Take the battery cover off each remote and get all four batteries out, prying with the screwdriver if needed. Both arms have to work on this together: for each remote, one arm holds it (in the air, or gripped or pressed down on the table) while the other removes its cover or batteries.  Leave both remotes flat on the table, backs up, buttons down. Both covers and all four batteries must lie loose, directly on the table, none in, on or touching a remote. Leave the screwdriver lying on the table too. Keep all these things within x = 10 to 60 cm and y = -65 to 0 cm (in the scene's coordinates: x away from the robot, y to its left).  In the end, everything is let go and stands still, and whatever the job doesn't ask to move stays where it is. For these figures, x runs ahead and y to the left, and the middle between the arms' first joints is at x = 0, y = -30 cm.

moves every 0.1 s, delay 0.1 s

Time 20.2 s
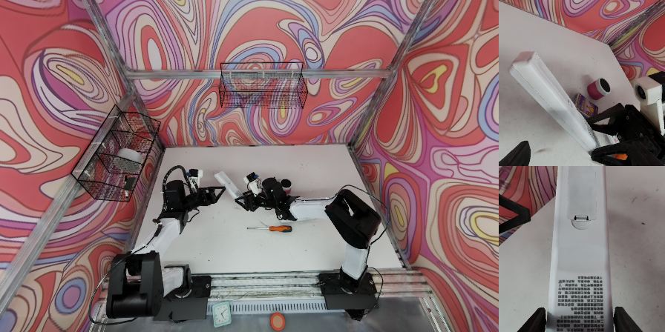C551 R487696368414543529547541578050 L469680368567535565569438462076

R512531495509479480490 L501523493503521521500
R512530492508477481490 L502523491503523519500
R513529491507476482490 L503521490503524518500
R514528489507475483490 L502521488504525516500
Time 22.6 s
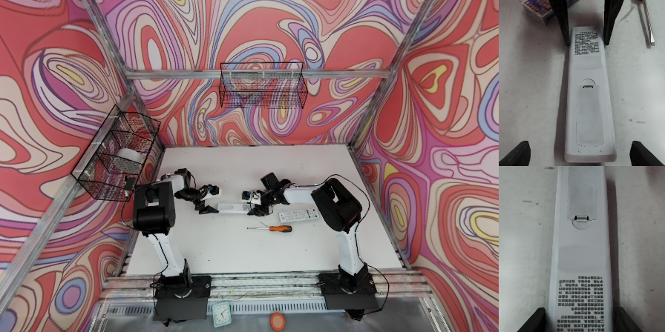C551 R497721366428569495494502600050 L462712368577563507503508400076

R503506495496501498490 L506505487489499492500
R503506495497501498490 L506501487489498492500
R503506496497500498490 L506501485488498492500
R503506496497500498490 L506501485488498492500
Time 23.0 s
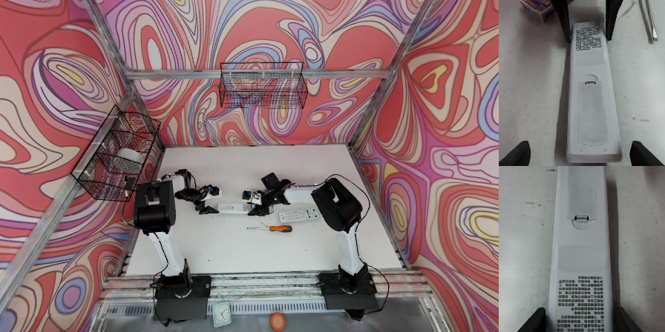C551 R497720366428569494495503600050 L462713368577563507502509400076

R503505496498500498490 L507501485488498492500
R503505496498500498490 L506500485489498492500
R503505496498500498490 L505499487490499494500
R503505496498500498490 L503498491493499496500
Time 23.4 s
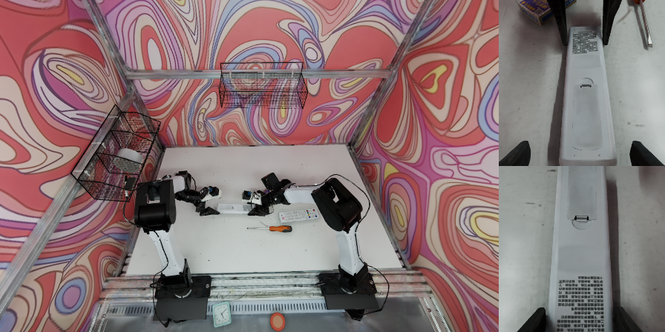C551 R497720365428569494495503600050 L463713366580559504504503400076

R503505496498500498490 L502498495496500498500
R503505496 L501498498
R503505497
R503505497
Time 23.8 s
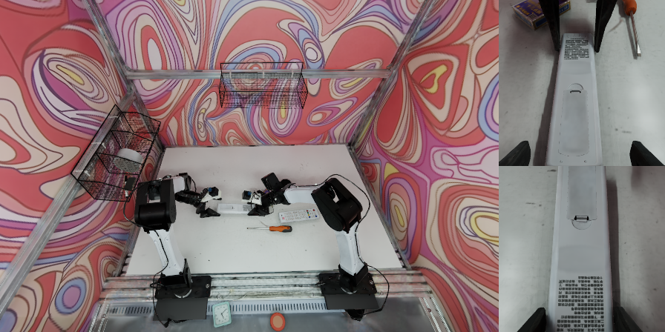C551 R497720365428569494495503600050 L464713364582557502504498400076

R503505497 L499500502
R502505497 L499500502
R502505497 L499500502
R503505497 L499500502
R503505497 L500500502
R503505497 L500500502
R502505497 L499500502
R502505497 L499500502
R502504497
R503504497
R503504498
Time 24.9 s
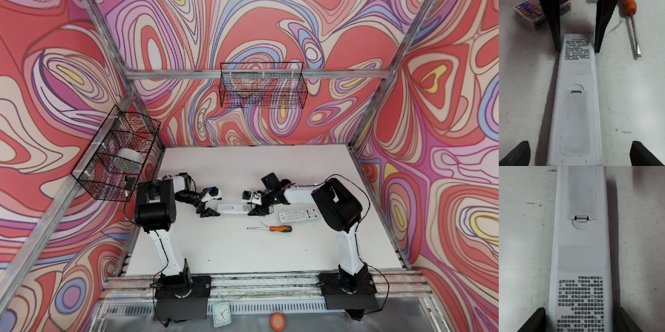C551 R497720365428569494495503600050 L464713364582557502504498400076

R503504498
R502504497499500498522 L503510502
R502504498499500498522 L506520504
R502497498499500498520 L507524504
R500486505 L506523502
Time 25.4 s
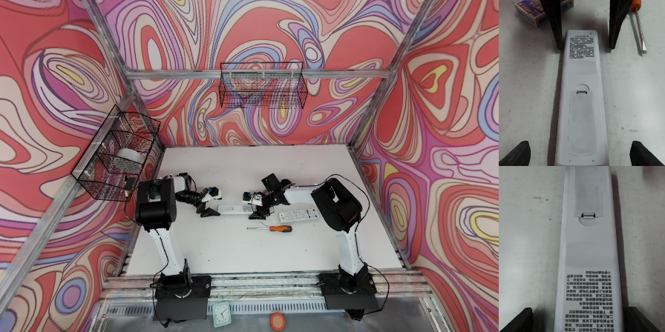C551 R498722363428569491494507600070 L464716366582558503504500400076

R500476505 L506517499
R500466506503501500500 L505513497
R504454501504502500500 L505511495
R505442500507502501500 L504511493
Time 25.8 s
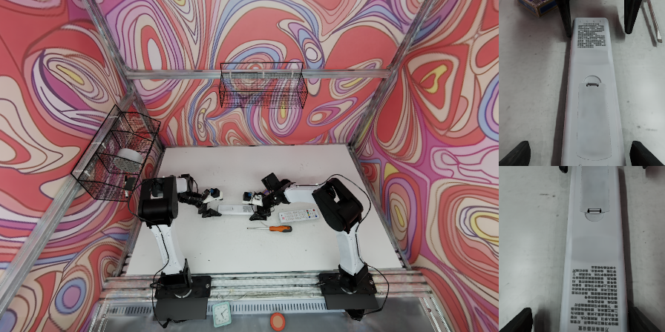C551 R500721360432572486495514599070 L464720368581558504504502400076

R502439504510501503500 L505509492497500500500
R508444499512501504490 L504508492497500500500
R514455492512501504490 L504506493497500500500
R520462485511501503494 L504505493497500500500
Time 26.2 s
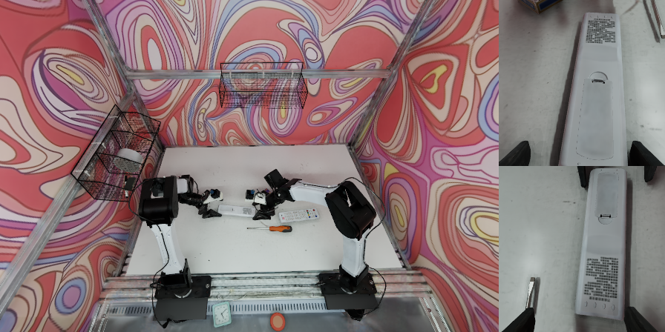C551 R505711355434574485496516599061 L464721368581558505504502400076

R520468485512501503485 L504505492496500500460
R516471490514501504485 L504505492496500500460
R513477495514501504492 L504504493497500500460
R509479500515501504500 L503504494497500500460
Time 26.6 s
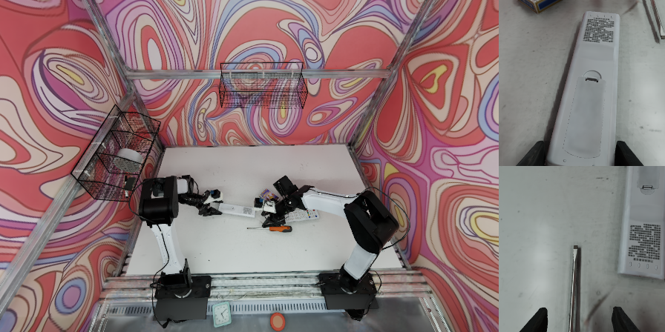C551 R515709343436576484497518598047 L465721367582557505505501400052

R502478509515501505500 L502504494497500501460
R497481514515500506500 L501504495497501501460
R494483517515500507500 L501504495
R493486517515500507500 L501504495
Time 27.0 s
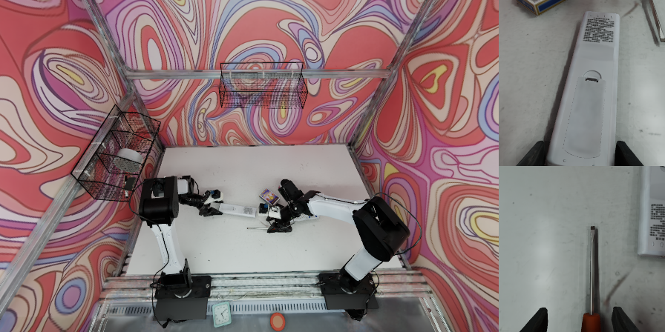C551 R519711339438577484498519598047 L465721367582557505505501400052

R492485519516500507500 L500504495
R490482522517500508500 L500504496
R489481523517500508500 L499504496
R490482522517500508500 L499504496
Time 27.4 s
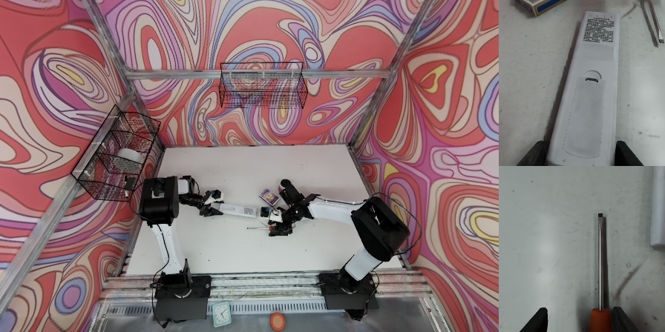C551 R520714338439577483498520598047 L466721367582557504504501400052

R490482522517500508500 L499503497
R489480523517500508500 L499503497
R487477525517500508500 L499503497
R486475526517500508500 L498503497
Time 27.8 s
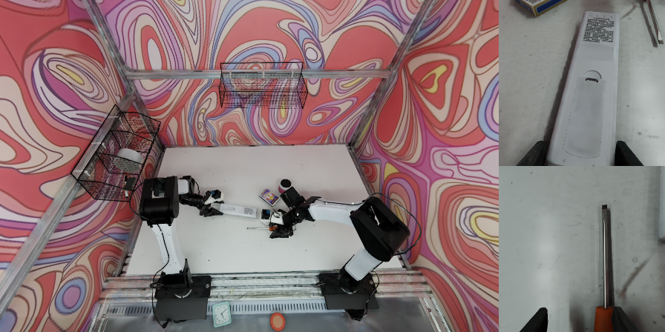C551 R521716337439577484499520598047 L466721367583556504504500400052

R487475525516500508500 L498503497
R487475525516500508500 L498503497
R487475524516500508500 L498503497
R488477523515500508500 L498503497
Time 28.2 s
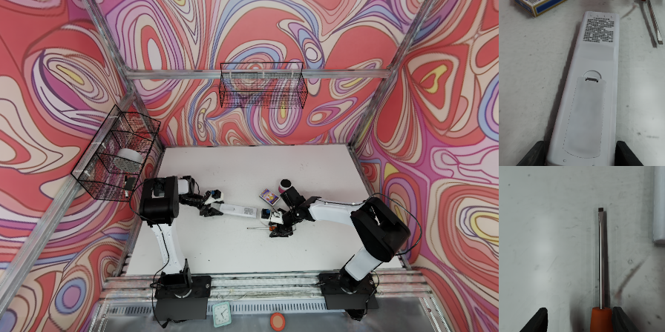C551 R520714338437577487498516599047 L466721367583556504504500400052

R490482518512499506500 L498503498
R492489513508499504500 L498503498
R495493509504500502500 L498503498
R497496506 L498504498
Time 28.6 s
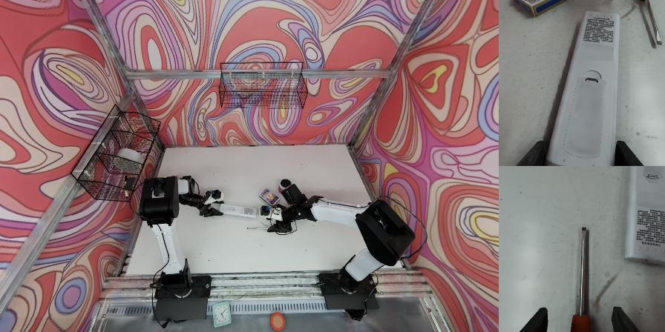C551 R518711342434575494497506600047 L466721367583556504504500400052

R498498503 L498503498
R500500500 L498503498
L498503498
L498503498
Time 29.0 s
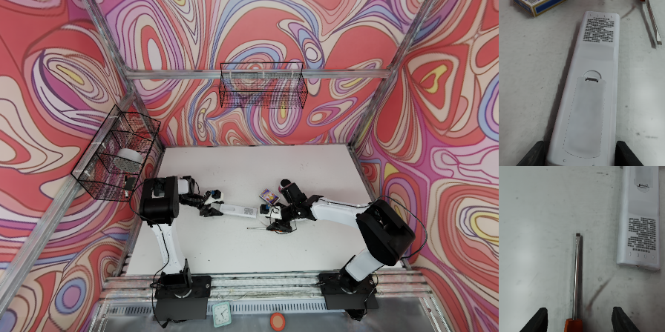C551 R518710343433574495497505600047 L466721367583556503504500400052

L498503498
L498503498
L498503498
L498503498
L498503498
R501502499 L498503498
R501502499 L498503498
R501502499 L498503498
L498503499
L498503498
R498503499500500500493 L498503499
R496505499500500500493 L498503499
R493506498 L498503499
R493507499 L498503499
R493508499500501500494 L498503499
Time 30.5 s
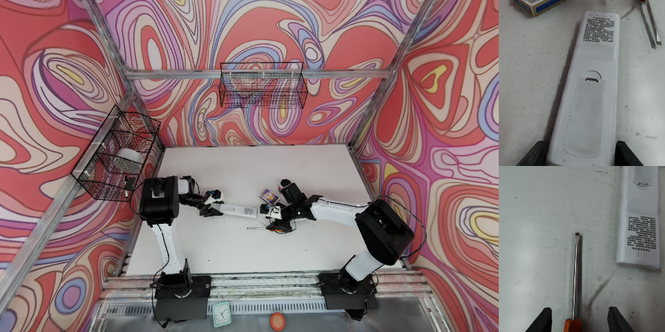C551 R517711343433574495498505600041 L466721367583556503504499400052

R492508499500501500494 L498503499
R491509498 L498503498
R492508498 L498503499
R493509498501501500500 L498503499
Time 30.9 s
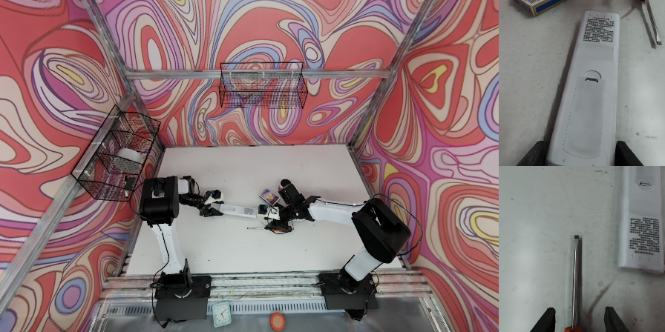C551 R515712343433574495499506600035 L466721367583556503504499400052

R493510498 L498503499
R493512497501502500500 L498503499
R495513496 L498503499
R497513496 L498503499
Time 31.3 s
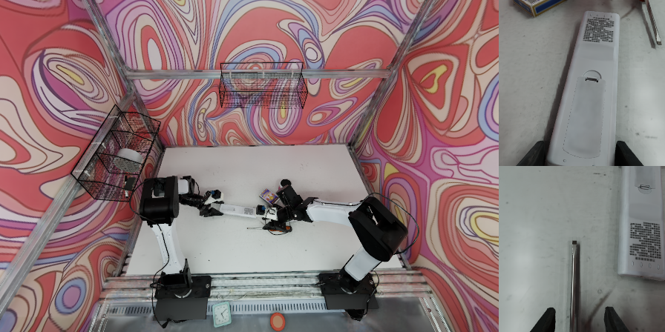C551 R514714343433574496500505600035 L466721367583556503504499400052

R497513497 L498503499
R497514497 L498503499
R497513496 L498503498
R497513496 L498503499
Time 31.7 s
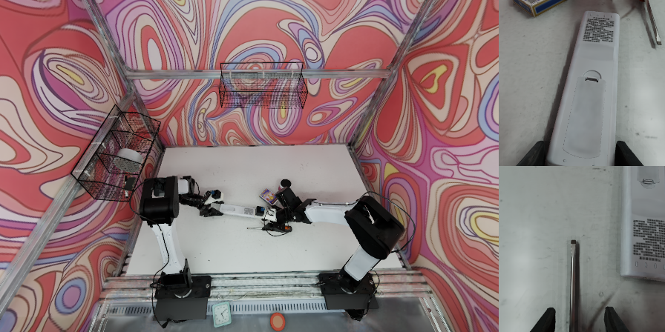C551 R513716344433574497501505600035 L466721367583556503504499400052

R498513496 L498503499
R498515495 L498503498
R499514495 L498503499
R498513496 L498503499
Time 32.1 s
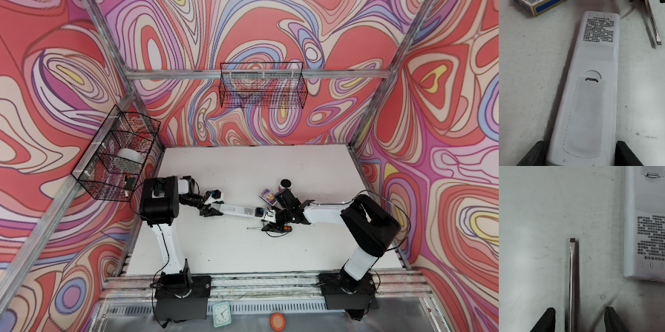C551 R513718344433575497501505600035 L466721367583556503504499400052

R498511496 L498503499
R499513496 L498503499
R499514495 L498503499
R499514495 L498503499
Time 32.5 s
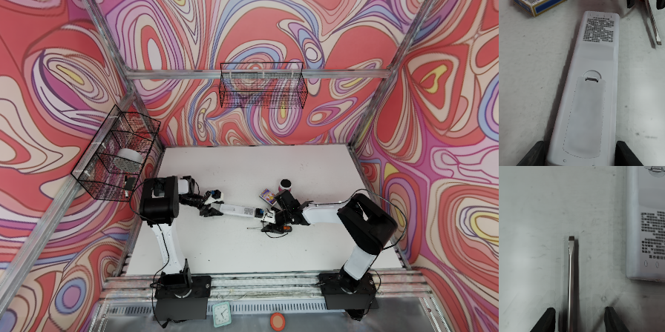C551 R513720344433574497501505600035 L466721367583556503504499400052

R499514495 L498503499
R499513495 L498503499
R499513495 L498503499
R500515495 L498503499
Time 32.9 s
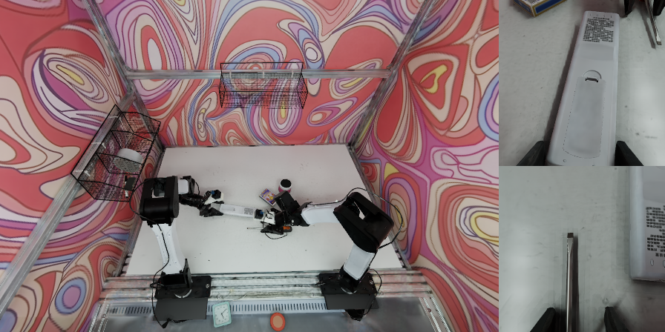C551 R512722344432574498501504600035 L466721367583556503504499400052

R501517494 L498503499
R500500500500500500500 L498503499
R500500500500500500500 L498503499
L498503499
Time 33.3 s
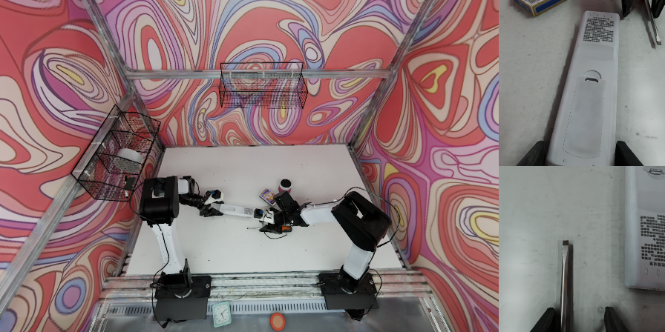C551 R511722345431572498501503600035 L466721367583556503504499400052

R500501498 L498503499
R500501495 L498503499500500503490
R500501492 L498503500500500503490
R499501489 L498502500500500504490
R500501487 L499502501500500504490
R501501488500500500465 L498502501500500504490
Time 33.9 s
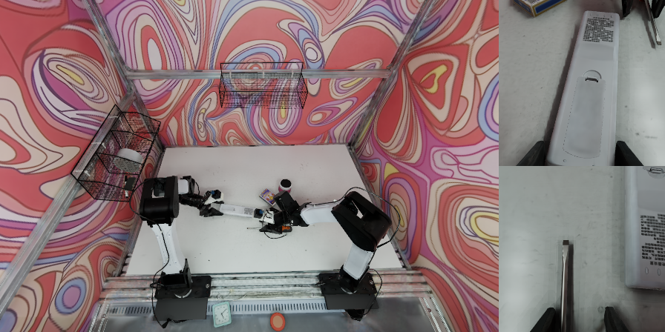C551 R511722345431572498501503600035 L466721367583556503504499400052

R501501490500500500465 L498502501500500504490
R501501494501500500486 L498502501500500504490
R501501496 L498502501500500504490
R502501496 L499502501500500504490
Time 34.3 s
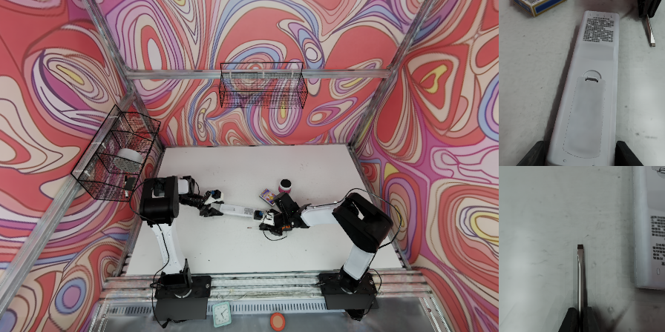C551 R511722343431572498501504600004 L466721367583556503504499400052

R501501496 L498502501500500504490
R501501496 L498502501500500504490
R501501496 L498502501500500504490
R501501497 L498502501500500504490
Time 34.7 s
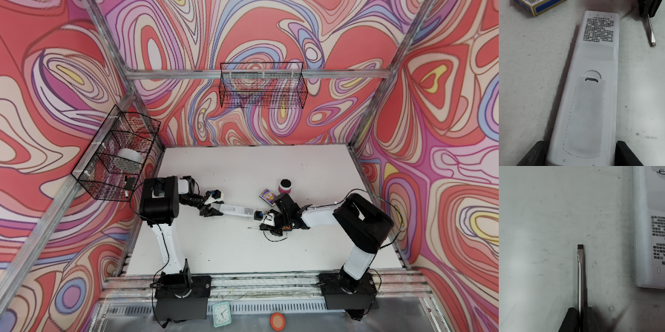C551 R511722343431572499501502600004 L466721367583556503505499400052

R501501498 L498502501501500504490
R500501498 L498502501500500504490
L498502501500500504490
L498502501500500504490
L498502501500500504490
L498502501500500504490
R501495499 L498502501500500504490
R501488499 L498502501501500504490
R500478500 L498502501500500504490
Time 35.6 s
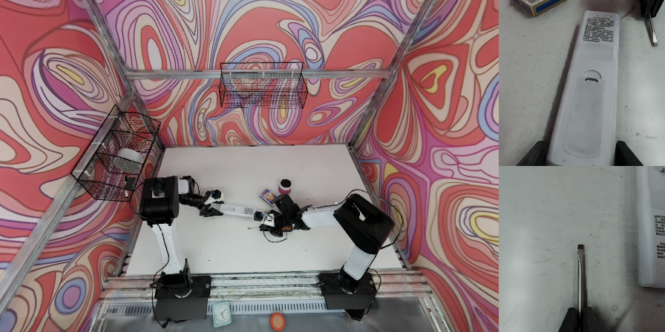C551 R511722341432573498501504600004 L466721367583556503505499400052

R498467502 L498502501500500504490
R489459518500502496497 L498502501500500504490
R480454533500504491497 L498502501500500504490
R477461542499506486497 L498502501500500504490
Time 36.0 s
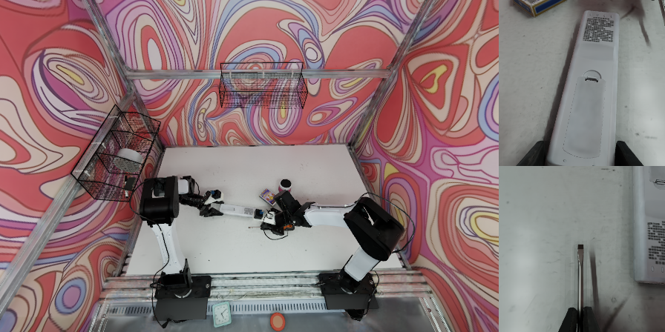C551 R509711345433575499502504600004 L466721367583556503505499400052

R483478538496507482497 L498502501501500504490
R497501522493506480497 L498502501500500504490
R502511515492506479497 L498502501500500504490
R502510514494505481497 L498502501500500504490
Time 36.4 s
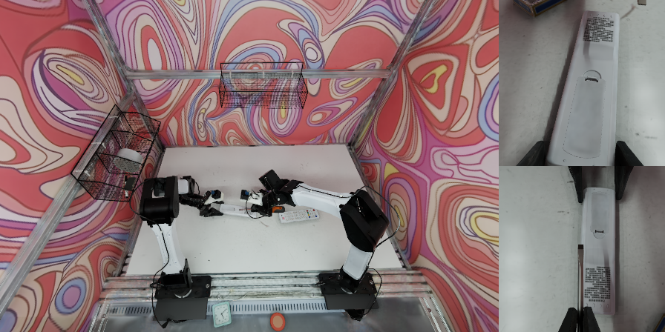C551 R502704355445583501508504600004 L466721367583556503504499400052

R497504518496505484497 L498502501500500504490
R497502516498504488497 L498502501501500504490
R499506510499503491497 L498502501500500504490
R500510505499502493497 L498502501500500504490
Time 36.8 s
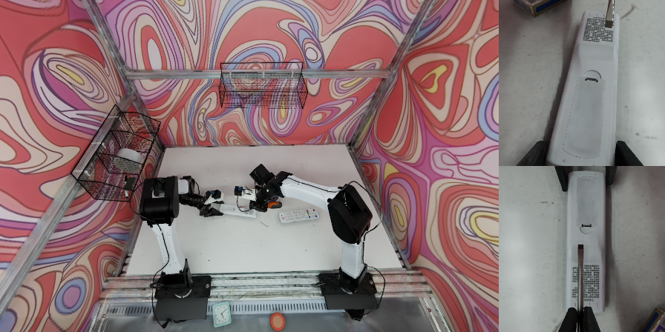C551 R500704360455589501512505599004 L466721366583556503504499400052

R498511504499501495497 L498502501501500504490
R495510507 L498502501500500504490
R493507509 L498502501500500504490
R492506509 L498502501500500504490
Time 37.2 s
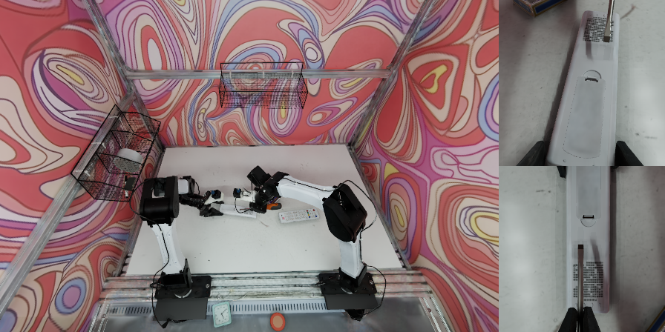C551 R500708359460592499513507599004 L466721366583556503504499400052

R492504509 L498502501500500504490
R492502509 L498502501500500504490
R492500509 L498502501501500504490
R492498510503500501497 L498502501501500504490
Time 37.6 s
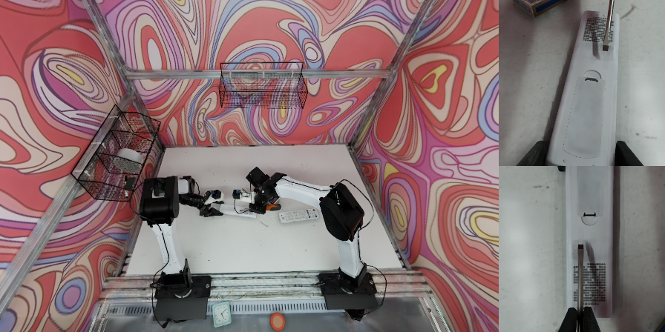C551 R500710359461592498513508599004 L466721366583556503504499400052

R492498510503500501497 L498502501501500504490
R493498510 L498502501500500504490
R494498509 L498502501500500504490
R495499507 L498502501501500504490
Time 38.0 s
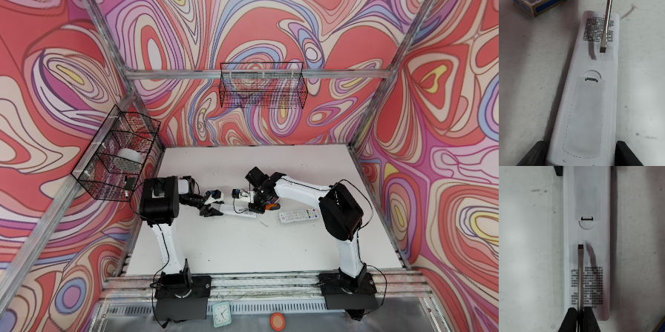C551 R499710360461592499513506599004 L466721366583556503504499400052

R497499505 L498502501500500504490
R499499503 L498502501500500504490
R500499502 L498502501500500504490
L498502501500500504490
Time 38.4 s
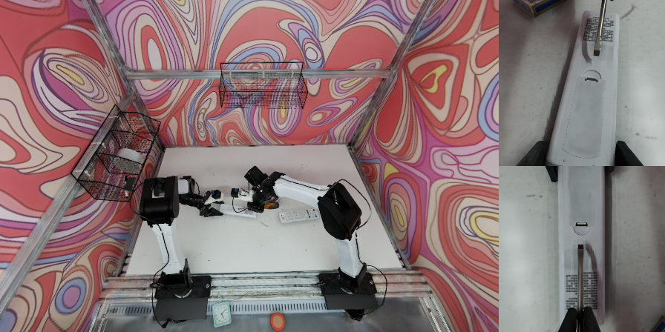C551 R498709361460592500514505599004 L466721366583556503504499400052

L498502501501500504490
R496503501 L498502501501500504490
R493507502 L498502501500500504490
R491510502500500501497 L498502501500500504490
R491511501 L498502501501500504490
R492508500 L498502501501500504490
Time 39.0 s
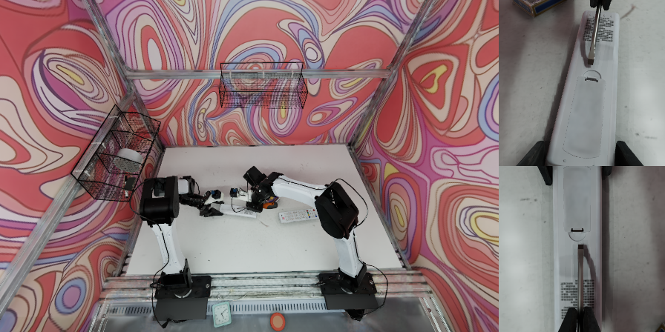C551 R496712362460592501513505599004 L466721366583556503504499400052

R494505499 L498502501501500504490
R497505499 L498502501500500504490
R501507497 L498502501500500504490
R504509495498501498497 L498502501500500504490
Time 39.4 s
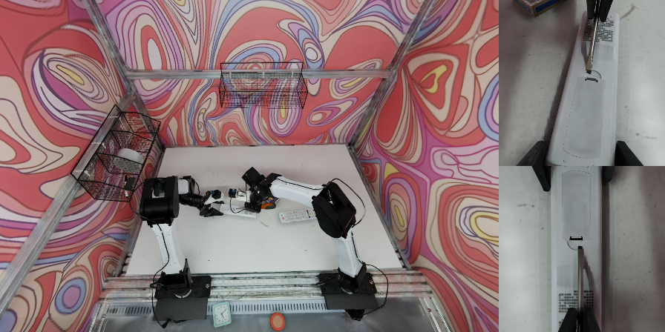C551 R495713363459591501513504599004 L466721366583556503504499400052

R506511494497501497497 L498502501501500504490
R506511494497501497497 L498502501500500504490
R505511494497501497497 L498502501500500504490
R506511494497501497497 L498502501501500504490
R506511494497501497497 L498502501500500504490
R505511494497501497497 L498502501500500504490
R505511494497501497497 L498502501501500504490
R506511494497501497497 L498502501501500504490
R505510494497501497497 L498502501500500504490
R505510494498500497497 L498502501500500504490
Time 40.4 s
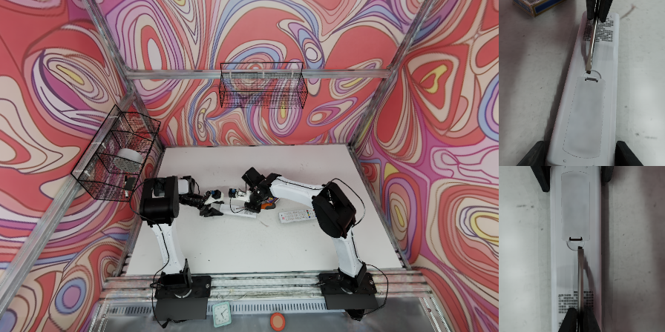C551 R495713363459591501514505599004 L466721366583556503504499400052

R503502498499500499497 L498502501500500504490
R500494502500500501497 L498502501500500504490
R500495499 L498502501500500504490
R500495496499500500497 L498502501500500504490
R500497496 L498502501501500504490
R500498496 L498502501501500504490
R502500496499499499497 L498502501500500504490
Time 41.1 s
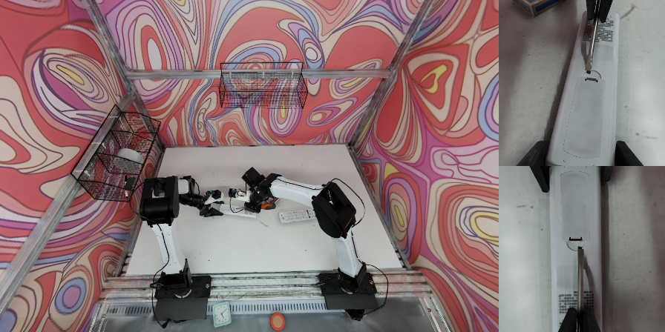C551 R495713363459591501514505599004 L466721366583556503504499400052

R504503495499499498497 L498502501500500504490
R506505494498499497497 L498502501501500504490
R506505494498499497497 L498502501501500504490
R505505494498499497497 L498502501500500504490
R505505494498499497497 L498502501500500504490
R505505494498499497497 L498502501500500504490
R505505494498499497497 L498502501500500504490
R505505494498499497497 L498502501500500504490
R505505494498499497497 L498502501500500504490
R505504494498499497497 L498502501501500504490
R505504494498500497497 L498502501500500504490
R505504494498500497497 L498502501500500504490
R505504495 L498502501500500504490
R504504495 L498502501501500504490
R502507497 L498502501500500504490
R501510498499499499497 L498502501500500504490
R496510498 L498502501500500504490
R492511498499499500497 L498502501500500504490
R489507499500498502497 L498502501501500504490
R484503500501498504497 L498502501500500504490
R480499501502497506497 L498502501500500504490
R476496502502496508497 L498502501500500504490
R478497502504496514497 L498502501500500504490
R480499502504496520497 L498502501500499504490
R481500501505496525497 L498502501500499504490
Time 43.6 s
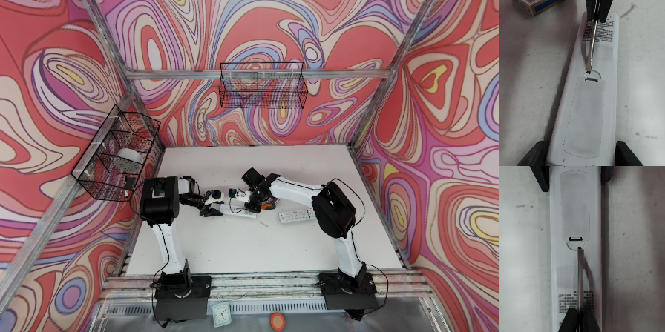C551 R495714362456590503514504599004 L466721366582557503504500400052

R481500502505496527497 L498502501500499503490
R482498502505496527497 L498502501500499503490
R483497502506496527497 L498502501500499503490
R483495502505496525497 L498502501500499503490
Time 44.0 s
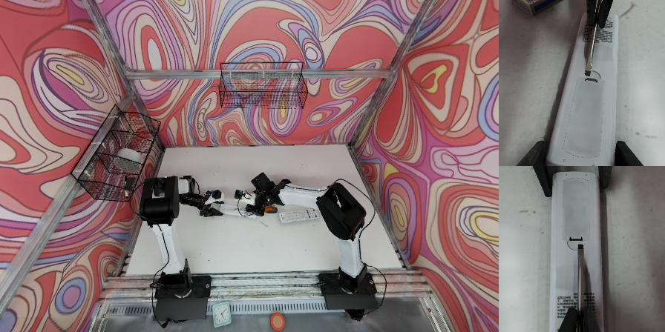C551 R495716362441581505513504599004 L466721367582557503504500400052

R484493502505497523497 L498502501
R485491502505497521497 L498502501500499503490
R486490502505497520497 L498502501500499503490
R486489502504497515497 L498502501500499503490
